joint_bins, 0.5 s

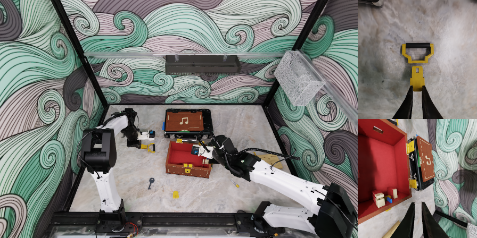R joints 45 70 45 -16 19 -53, 289 -95 180, 75 27 -60, 65 -14 75, 15. L joints -1 115 82 -57 10 81, 374 269 47, 2 -17 -98, -99 -13 0, 17. Camera -139 40 871, 65 1 -76, 0 -100 0

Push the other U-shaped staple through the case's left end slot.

128 128 128 128 128 128 43 123 130 125 134 129 123 0
